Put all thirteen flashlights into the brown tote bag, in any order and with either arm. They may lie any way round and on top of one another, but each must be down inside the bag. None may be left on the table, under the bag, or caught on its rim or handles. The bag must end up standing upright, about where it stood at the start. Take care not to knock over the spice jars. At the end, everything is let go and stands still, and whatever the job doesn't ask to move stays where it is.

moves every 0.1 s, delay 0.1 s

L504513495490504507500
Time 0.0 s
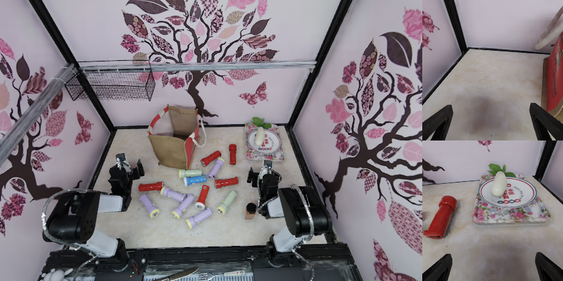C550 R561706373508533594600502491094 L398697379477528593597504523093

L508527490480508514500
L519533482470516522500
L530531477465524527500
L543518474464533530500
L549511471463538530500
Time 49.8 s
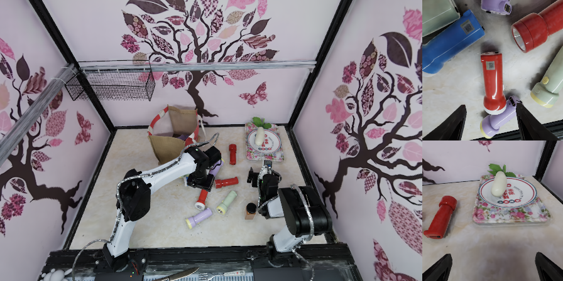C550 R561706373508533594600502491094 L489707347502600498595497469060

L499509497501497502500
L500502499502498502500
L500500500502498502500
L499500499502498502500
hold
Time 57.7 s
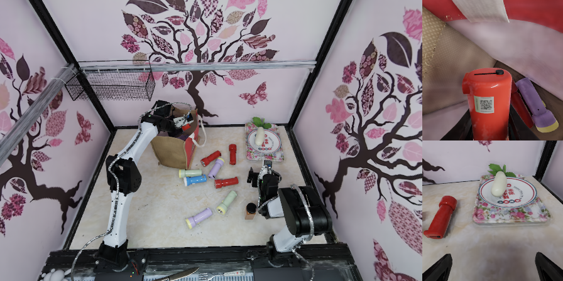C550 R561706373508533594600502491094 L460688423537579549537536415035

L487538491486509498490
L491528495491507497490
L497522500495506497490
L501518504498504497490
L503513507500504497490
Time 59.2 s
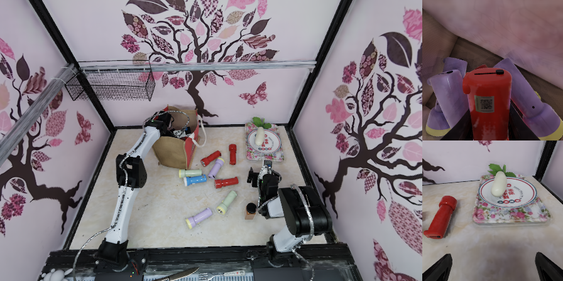C550 R561706373508533594600502491094 L456712419541588526529514405035

L499498504
L499499503
L499501502
hold
hold
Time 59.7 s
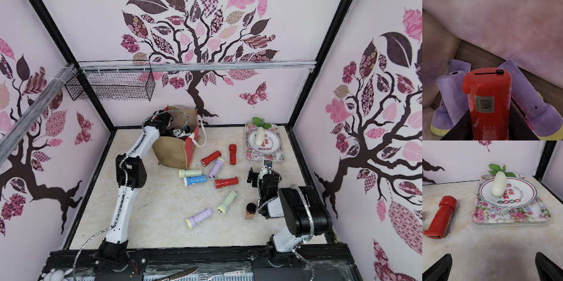C550 R561706373508533594600502491094 L456711420542587527529516405035

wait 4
L499500499500499501532
L499500499500499501532
L499500499500499501528
L499501498
L499500498
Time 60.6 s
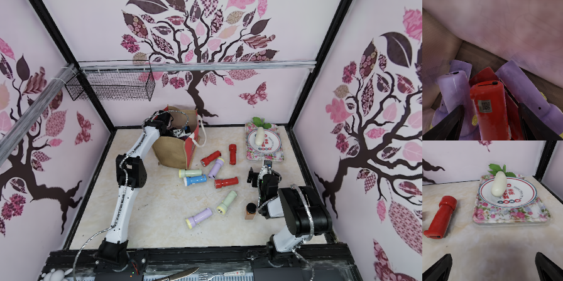C550 R561706373508533594600502491094 L456711421542586527529516406065

L499499498
L497491500500495500500
L494484502500490499500
L493456517505473494500
L492431532510457491500
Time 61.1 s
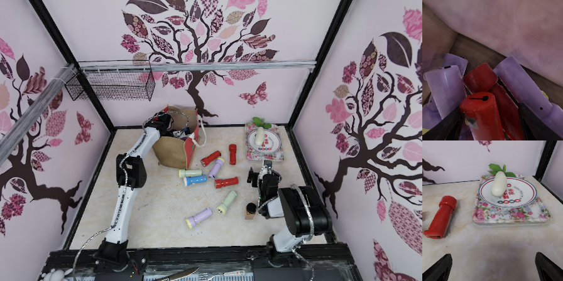C550 R561706373508533594600502491094 L455714420540588527534513407065

L502407538516449484500
L513394539521446479500
L523394520521457479500
L530400504519468481500
L526409482515484489500
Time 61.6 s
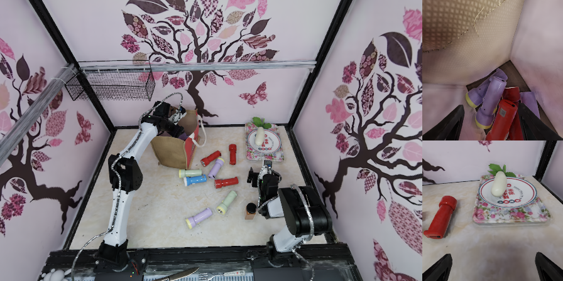C550 R561706373508533594600502491094 L456686429529576559578516440065

L518414469512495496500
L514423451509506504500
L515431436507513510500
L520454422502519516500
L527473416499523519500
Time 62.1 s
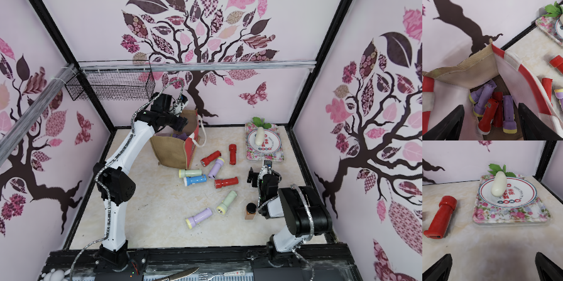C550 R561706373508533594600502491094 L465657413531567567579522442065

L530500415493523519500
L530519417489521518500
L526534420484516515500
L524540422481511513500
L519542424479505511500
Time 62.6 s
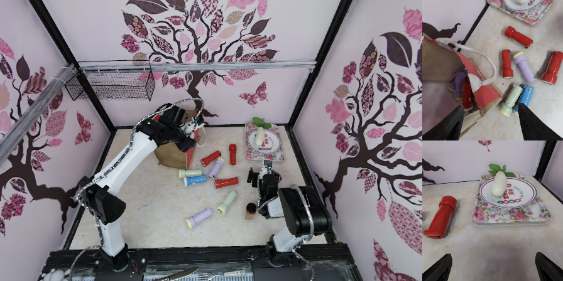C550 R561706373508533594600502491094 L480662378533583546553524418065

L517542426478500509500
L513543427478495509495
L511544428478492510495
L510545430479490511495
L510547432481489511500
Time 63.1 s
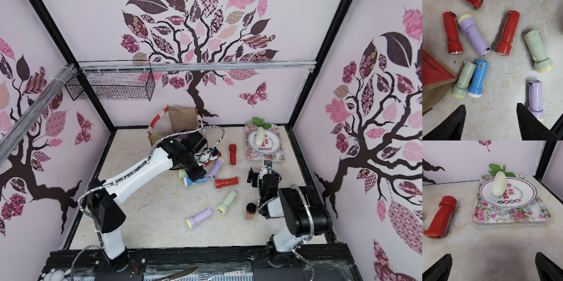C550 R561706373508533594600502491094 L488682349521596519549506413061

L510551436484492512500
L511556439486495513500
L509554451489498512500
L508553462492500511500
L501541477495499508500
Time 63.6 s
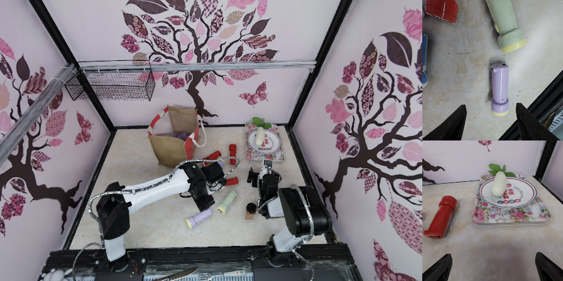C550 R561706373508533594600502491094 L492700327506600503551499414060

L497530486496499506500
L497517493498499504500
L499510496499499503500
L499507496
L498507496499499503500
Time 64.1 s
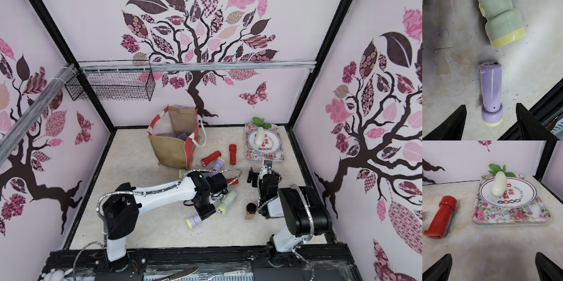C550 R561706373508533594600502491094 L492708323502600500551499414060

L497507496498499503500
L497506496498500503500
L497506496498500503500
L498504497
L499501497
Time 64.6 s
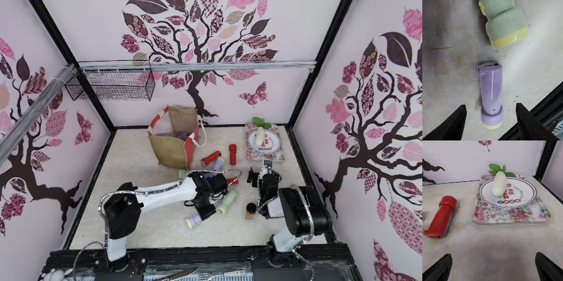C550 R561706373508533594600502491094 L491710323501600500551499414060

L499499498
L499499499
hold
hold
hold
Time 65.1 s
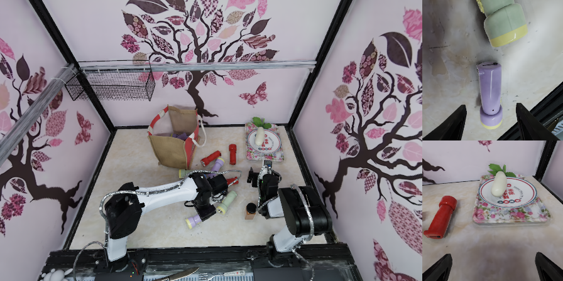C550 R561706373508533594600502491094 L491710323500600499551499414060

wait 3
L501509501
L500519502
L500531502
L500540502
L503537503
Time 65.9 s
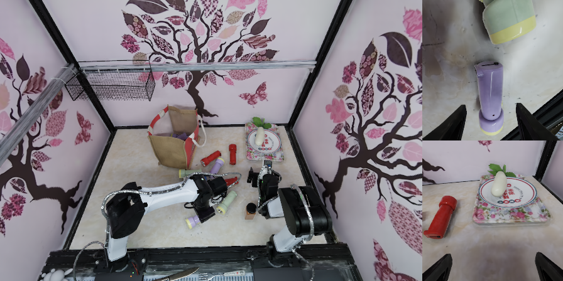C550 R561706373508533594600502491094 L489717322497600497551499414060

L506530504502499497500
L507518505502499496500
L507511504502499497500
L505506503502500498500
L503505502
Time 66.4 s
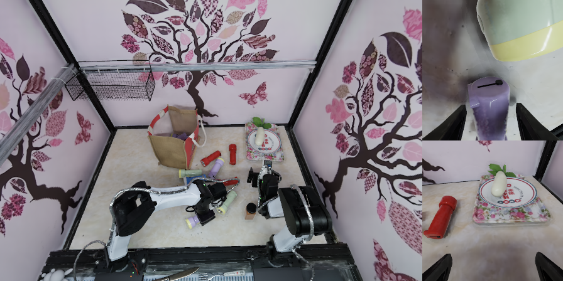C550 R561706373508533594600502491094 L490724323498600498552499414060

L502504501
L501503501
L501503500
L501503500
L500503500
hold
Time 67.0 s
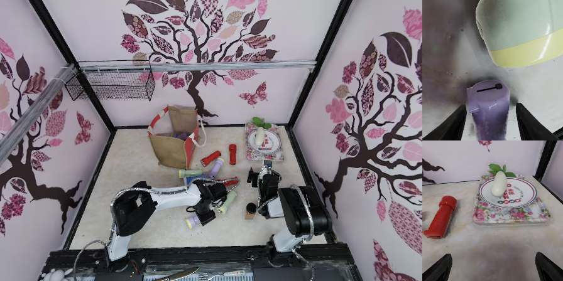C550 R561706373508533594600502491094 L491725323499600499552499414060

hold
hold
hold
L500500500500499500460
L500500500500499500460
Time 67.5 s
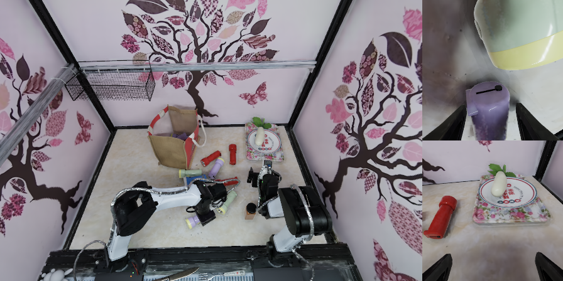C550 R561706373508533594600502491094 L491725323499600499552499414051

L500500500500500500460
L500500500500500500466
L500500500500500500466
L500500500500500500466
L494493497499501503490
L488487495497502505490
L488469502500506505490
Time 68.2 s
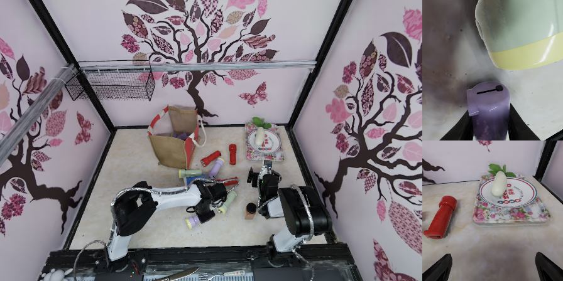C550 R561706373508533594600502491094 L491725323499600499552499415036

L490452509502510503490
L494432528509513498490
L494418544514514493490
L488411556519515491490
L483411561521516492490
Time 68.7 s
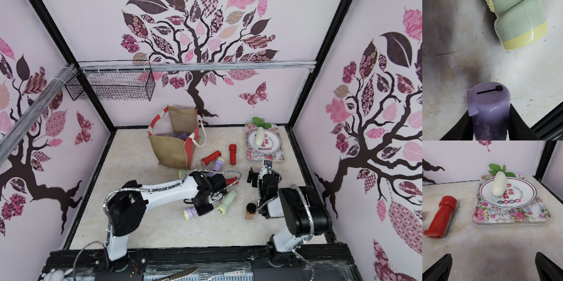C550 R561706373508533594600502491094 L489710330499600504543504410036

L480415560523518495490
L481417560525520497490
L481417560527523499490
L482414561530525500490
L482412563533526502490
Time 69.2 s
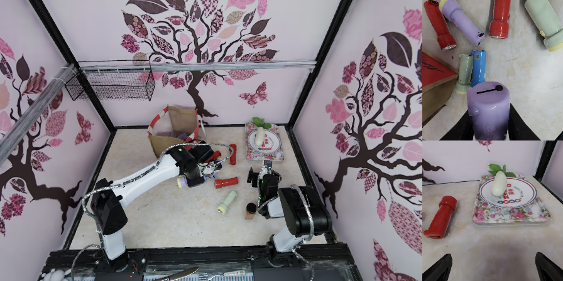C550 R561706373508533594600502491094 L483681356510595531524528407036

L482411564535527504490
L485411569536525503490
L488412574538522502490
L492423581535515496490
L496439586531509492490
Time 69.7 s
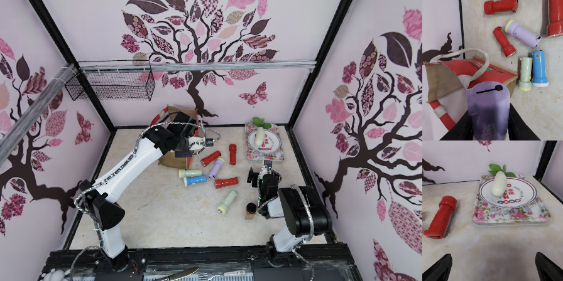C550 R561706373508533594600502491094 L477657378518580557503557418036

L499462590523501482490
L501474590517496473490
L500491584509492466490
L498500579504489461490
L493522561495492465490
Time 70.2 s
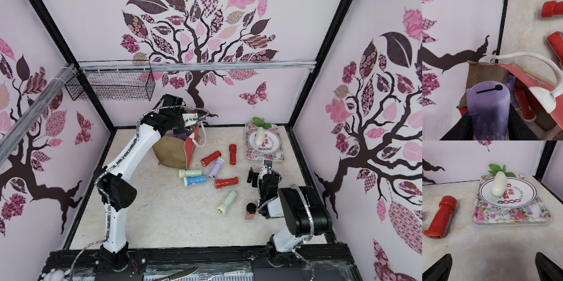C550 R561706373508533594600502491094 L472657411527567569521566428036

L489538547489496471490
L485548527485502480490
L484551515483507485490
L483546506485508489490
L483540502486508491490
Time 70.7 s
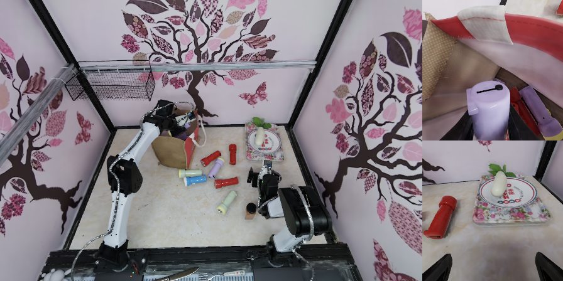C550 R561706373508533594600502491094 L463685425537575554541540418036

L488530502491507493490
L493521504494506494490
L499515506498505495490
L504511508500505496490
L506510506500504496490
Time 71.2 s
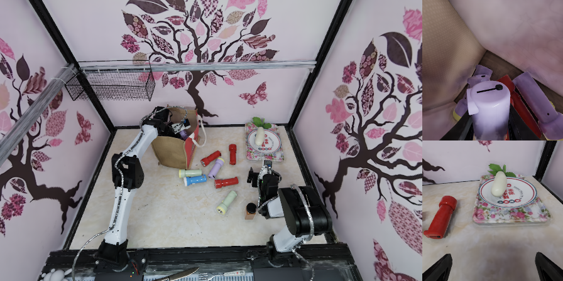C550 R561706373508533594600502491094 L456702426541581541540524412036

L508510505500504496490
L507507502500504496490
L506503502500504496490
L506498502501504496490
L506493503502503496490
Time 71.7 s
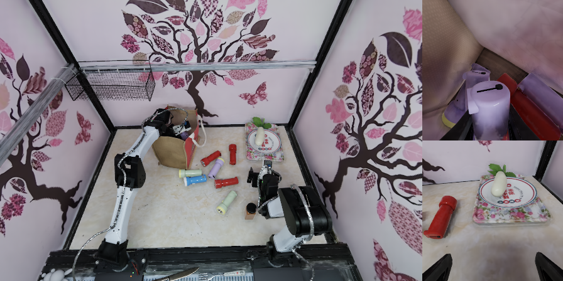C550 R561706373508533594600502491094 L457708426542582538539522411036

L506490502503503496490
L505487504504503496490
L504487504504503497490
L503488505504502498490
L502489505504501499490
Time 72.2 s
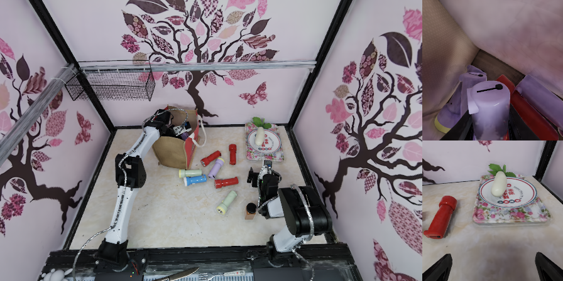C550 R561706373508533594600502491094 L458708426545581537538520410036

L501493504503501499490
L499497502
L499498501
L498498501
L498498501
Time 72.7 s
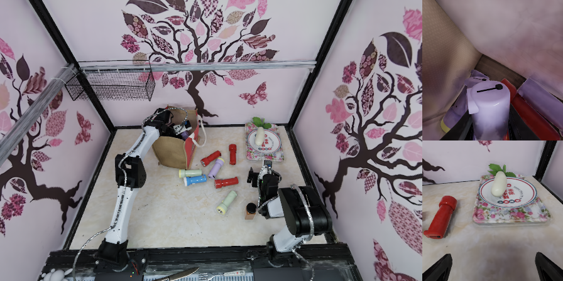C550 R561706373508533594600502491094 L459706427546580538537522410036

L498499501
L498499501
L498499500
L498498501
L499499500
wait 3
L500499499500499500538
L500499499500499500538
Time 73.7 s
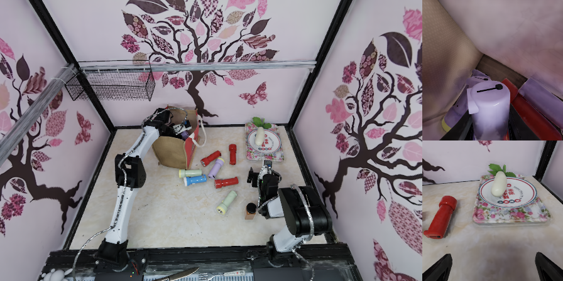C550 R561706373508533594600502491094 L459706427546580539537522410038

L500498499500499500532
L500494500
L500493500
L500494500
L500497500
